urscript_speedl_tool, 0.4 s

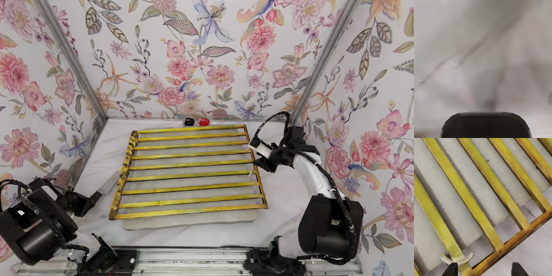R 221 669 472, -50 73 46, 49 -20 85, 42. L -487 806 330, 14 91 38, -93 -1 36, 33. Camera 842, 1 75 66, 100 -1 0

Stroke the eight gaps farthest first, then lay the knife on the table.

speedl(in_tool([0.000, 0.000, 0.000, 0.00, 0.00, 0.00]), a=5) # right
rq_move(136) # right
speedl(in_tool([0.001, -0.001, 0.003, -0.01, 0.00, 0.00]), a=5) # left
rq_move(175) # left
